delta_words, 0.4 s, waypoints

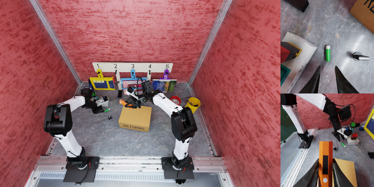R -89 655 441, -92 36 -15, -7 23 97, 28. L -315 831 507, 37 90 22, 52 0 -86, 37. Camera 881, 0 77 63, 100 0 0

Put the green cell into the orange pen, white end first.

R away 1 tipaway 0 close 28 L right 10 down 29 away 8 tipaway 0 close 1
